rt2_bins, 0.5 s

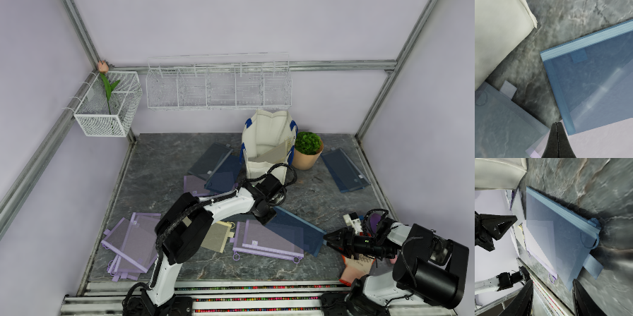R 193 -261 62, 35 77 -54, -23 -49 -84, 42. L 301 -45 49, 20 -27 -94, -80 -60 0, 0. Camera -109 70 900, 63 -2 -78, -2 -100 0

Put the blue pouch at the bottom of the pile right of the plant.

0 128 128 128 128 128 128 142 123 122 111 134 134 124 255
